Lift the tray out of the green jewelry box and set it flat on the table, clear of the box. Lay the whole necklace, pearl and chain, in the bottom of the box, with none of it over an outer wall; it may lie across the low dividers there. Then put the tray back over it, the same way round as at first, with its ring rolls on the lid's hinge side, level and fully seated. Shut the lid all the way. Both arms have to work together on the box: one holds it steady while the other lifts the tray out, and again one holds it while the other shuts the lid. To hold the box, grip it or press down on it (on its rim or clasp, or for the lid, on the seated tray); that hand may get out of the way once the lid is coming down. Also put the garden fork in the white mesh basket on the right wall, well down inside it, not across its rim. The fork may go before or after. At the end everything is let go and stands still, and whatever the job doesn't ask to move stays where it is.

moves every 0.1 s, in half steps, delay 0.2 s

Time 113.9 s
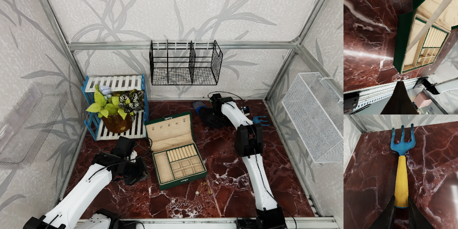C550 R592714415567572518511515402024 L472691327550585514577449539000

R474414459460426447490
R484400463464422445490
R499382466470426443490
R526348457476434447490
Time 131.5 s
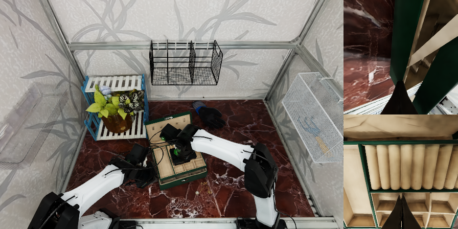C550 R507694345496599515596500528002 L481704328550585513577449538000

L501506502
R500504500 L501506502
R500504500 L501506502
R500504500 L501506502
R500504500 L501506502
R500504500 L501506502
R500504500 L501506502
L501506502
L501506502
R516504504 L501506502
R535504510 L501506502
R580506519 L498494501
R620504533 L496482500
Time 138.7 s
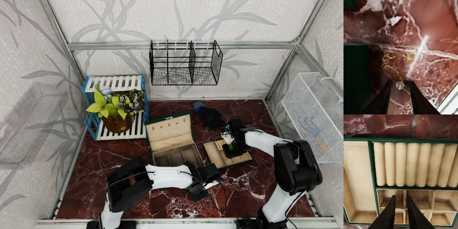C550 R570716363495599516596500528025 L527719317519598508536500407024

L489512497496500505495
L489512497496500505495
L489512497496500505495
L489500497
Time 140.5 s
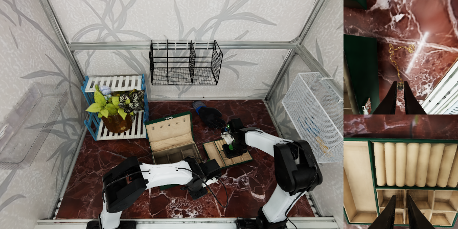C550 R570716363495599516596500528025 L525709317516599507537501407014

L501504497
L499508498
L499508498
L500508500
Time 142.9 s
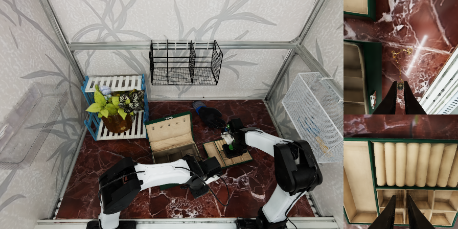C550 R570716363495599516596500528025 L525704318519598508537501407014

L502316499511500471490
L493332495508502482490
L486340492502502492490
L479340491
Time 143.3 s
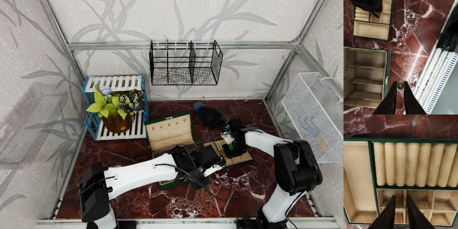C550 R570716363495599516596500528025 L528676319536592515537501407014

L472356495
L466388501497502506490
L447446516494504510490
L437480531494506510490
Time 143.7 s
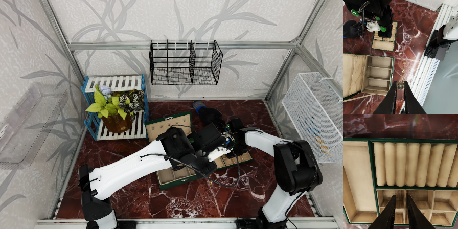C550 R570716363495599516596500528025 L530648320544588519537501407014

L430498554498510504490
L432494567501514495490
L432490574506518487490
L435478576509522479490
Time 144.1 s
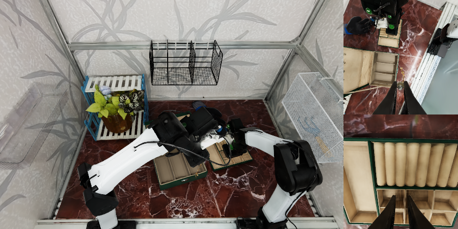C550 R570716363495599516596500528025 L520649329539591516539499408014

L448472569511524475490
L459472561514526476490
L473500541511524482490
L481524527508522491490
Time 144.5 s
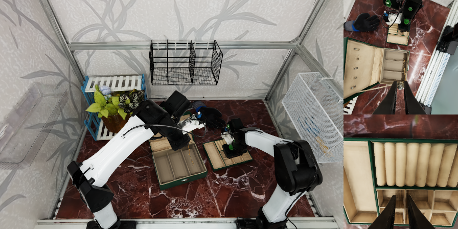C550 R570716363495599516596500528025 L509650344544589515537498407014

L492556509504520500490
L498572501505516504490
L503584498504512507490
L505586501505508509490
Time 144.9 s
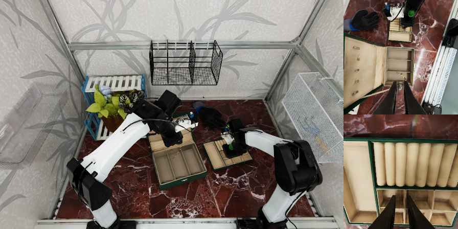C550 R570716363495599516596500528025 L506659348543590511531496405014

L504588511509506508490
L506596519509506511490
L504608528507506512490
L503616533505506513490
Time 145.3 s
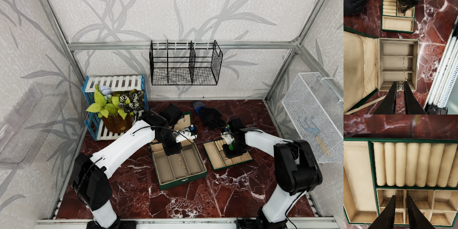C550 R570716363495599516596500528025 L504679347535594506529495405014

L502622531503506514490
L500618532505504513490
L502600531506504510490
L500584528508504507490
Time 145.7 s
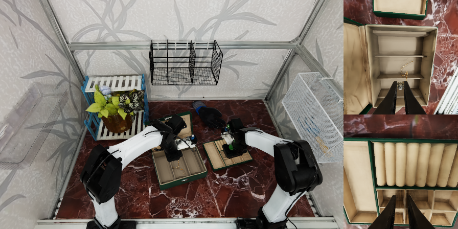C550 R570716363495599516596500528025 L504699350526597503529496404014

L501564522508504502490
L501552518506504499490
L501538513506504499490
L500528512504504500490
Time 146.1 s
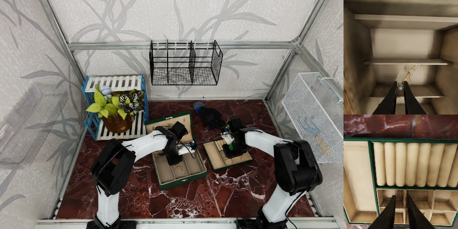C550 R570716363495599516596500528025 L504712352522597504528498404014

L496516509
L494508506
L492506502500502500515
L491504501500502500515
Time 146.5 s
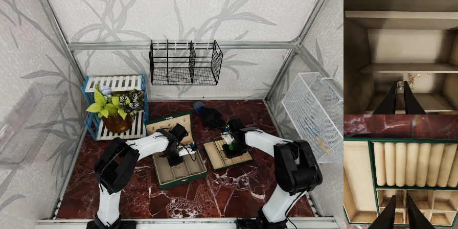C550 R570716363495599516596500528025 L505715353523597506528499404014

L491504501500502500512
L490506499
L492504498
L496500500
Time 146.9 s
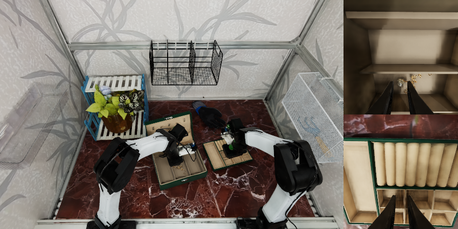C550 R570716363495599516596500528025 L504715353523597506528499404028

hold
hold
hold
hold
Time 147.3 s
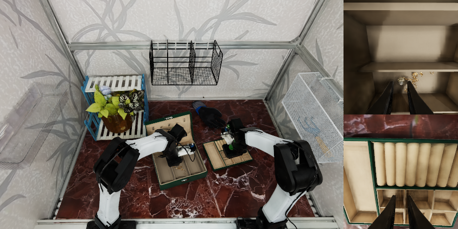C550 R570716363495599516596500528025 L503716353523597505527499404028

hold
hold
hold
hold
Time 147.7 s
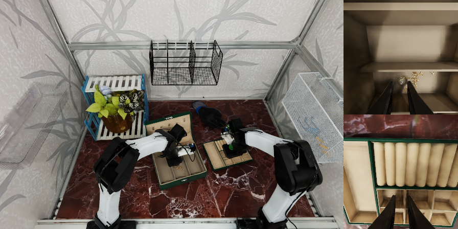C550 R570716363495599516596500528025 L503716353523597505527499404028

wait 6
L500484500
L499472498
L496434498
L496398500
R501500502 L479378491507500492500
R502500503 L457382474506500487500
R504500507500502500500 L416416442505502481500
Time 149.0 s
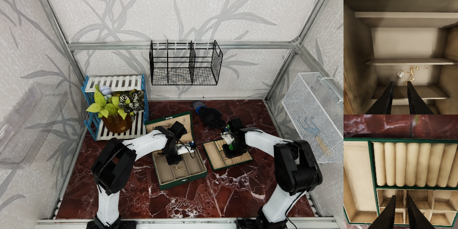C550 R570716363495599516596500528025 L503705354525597507527500404028

R505500509500504500500 L386450418502502476500
R506500510 L371474403504504470500
R506500510 L380472407509506463500
R506500510 L395466417514510460500
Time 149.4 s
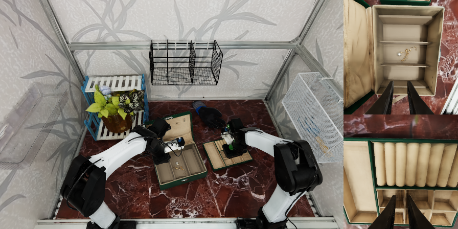C550 R570716363495599516596500528025 L485694343535593510531499405028

R504502511 L406466420514514460500
R504502511 L433476432510516469500
R502502512 L460488438504520475500
R501504509 L492498454500522484500
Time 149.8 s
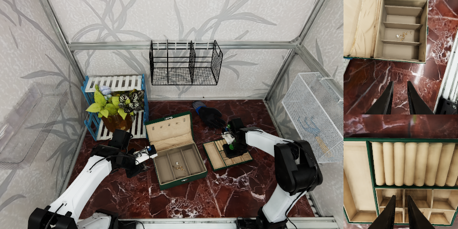C550 R571716363495599516596500528025 L464688334550584521536502407028

R500506504 L507502468496518489500
R499504503 L512502477496514493500
L510502485497508495500
L507504489495506496500
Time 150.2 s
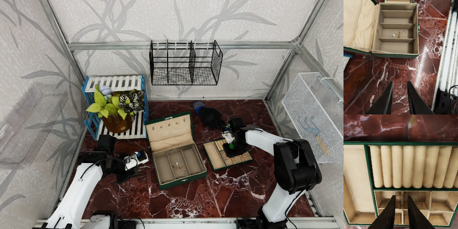C550 R571716364495599515596500527025 L463687329556580518529501404028

L506504490495504496500
L506504490
L503504494
L502504496
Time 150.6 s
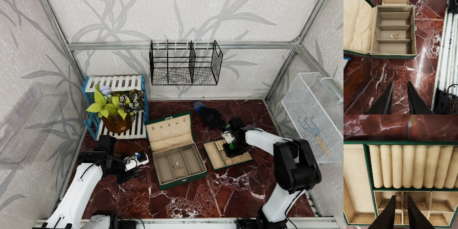C550 R571717364495599515596500527025 L464687328558580517527500404028

hold
hold
hold
hold
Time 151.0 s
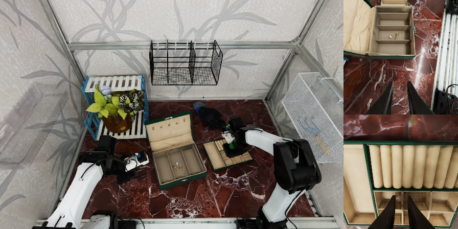C550 R571717364495599515596500527025 L464687328559579516527499404028

R500500500500500500475
R500500500500500500475
R500500500500500500491
hold
hold
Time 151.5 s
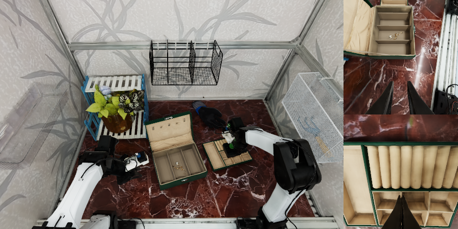C550 R571716364496599516596500527002 L464687328559579516527499404028

hold
R499490498
R499480498
R499452498
R498424501
R487398498502500499499
R476380491502500499499
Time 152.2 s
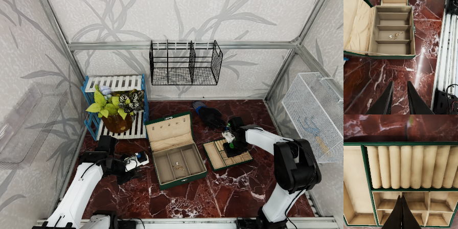C550 R571714364496599513596500527002 L464687328559579516527499404028

R451382475497500495499
R427392457492498491499
R401426439490498490499
R389452430490502490499
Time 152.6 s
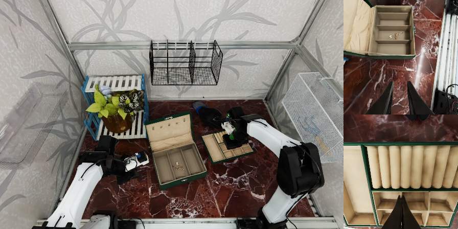C550 R564697366497599515596499529002 L464687328559579516527499404028

R381480425490506490499
R377494430492510491499
R374504436492512491499
R372504442495514491499
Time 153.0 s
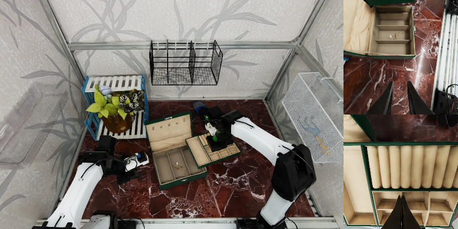C550 R541691355499599511594497534002 L464687328559579516527499404028

R384502451498514492499
R395500457499514491499
R429500469500514493499
R451502479500512493499
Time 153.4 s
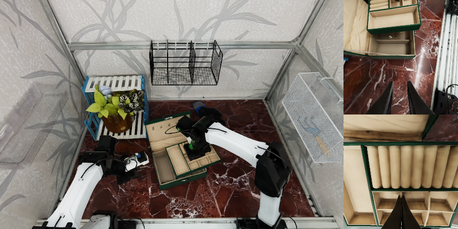C550 R518693347501600508594497533002 L464687328559579516527499404028

R481502488500510493499
R494498494500508493499
R502496496503506494499
R507494496503502494499
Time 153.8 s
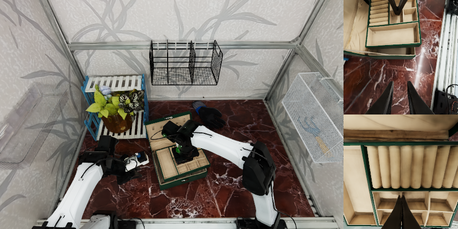C550 R511694345502600507595496530002 L464687328559579516527499404028

R507494496503502494499
R506496494
R504494495
R502496496
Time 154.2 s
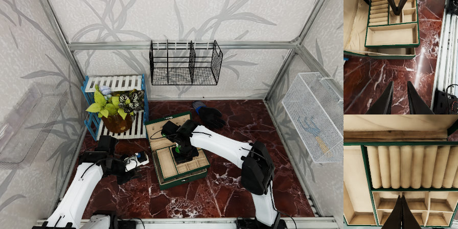C550 R511694345503600507596495528002 L464687328559579516527499404028

R503496498
hold
hold
hold
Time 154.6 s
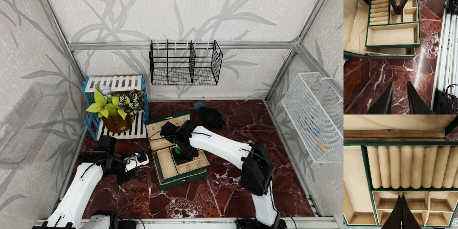C550 R511693344505600508596493528002 L464687328559579516527499404028

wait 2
R497506499
R496512500
R490522499499498503499
R487532498
R486536496
R488536495
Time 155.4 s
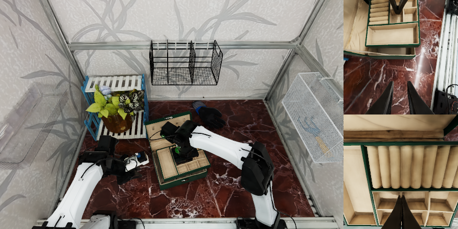C550 R511694344504599509596493528002 L464687328559579516527499404028

R487528498
R489520502
R486516503
R481512506
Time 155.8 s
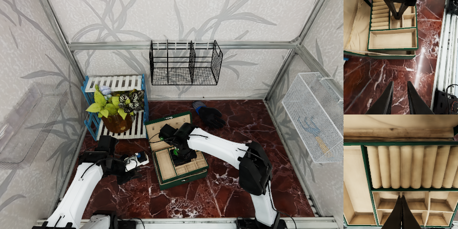C550 R510697344505600509595493529002 L464687328559579516527499404028

R477506508
R481502506
R489500502
R493502500
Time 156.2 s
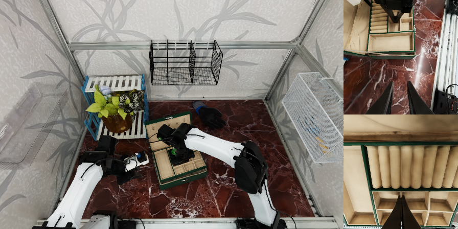C550 R507699346505600509595493529002 L464687328559579516527499404028

R493502500
R493502500
R493502500
R493502500
R493502500
R496502500
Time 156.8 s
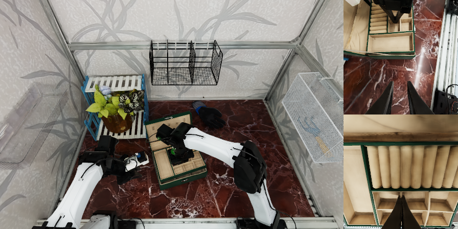C550 R507699346505600508595493529002 L464687328559579516527499404028

R496502500
hold
hold
hold
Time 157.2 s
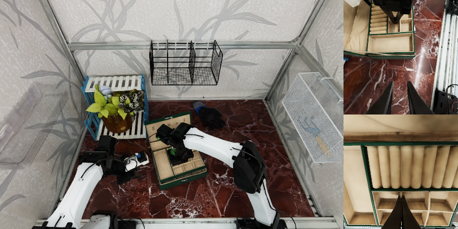C550 R507699345505600508595493529002 L464687328559579516527499404028

R498504501
R498508501
R497516499500498500499
R496522500
R496528500501498502499
R497532499504498502499
R497536499507498508499
R497530499509498511499
R497518502512498514498
R496516500513498515498
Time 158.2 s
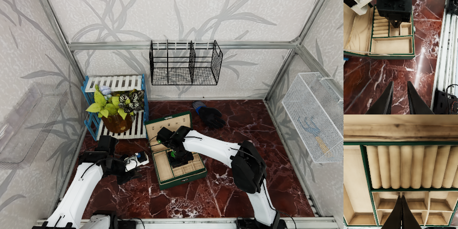C550 R507704345503600509596494529002 L464687328559579516527499404028

R497514499511498512499
R497510499509498508498
R498504501506498506499
hold
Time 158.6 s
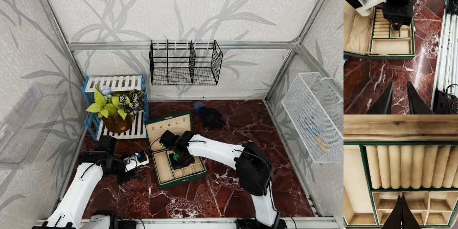C550 R507707345497599514596499529002 L464687328559579516527499404028

R499500498504498502522
R499500498504498502522
R501500497503498501516
R507498496
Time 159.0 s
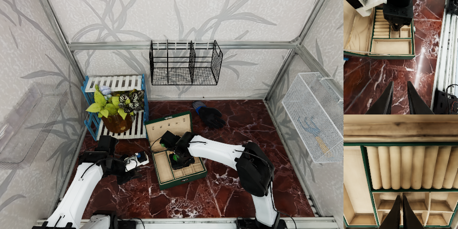C550 R506707346496599515596500529015 L464687328559579516527499404028

R510494497
R510492497
R508484498
R508474498
R506456499
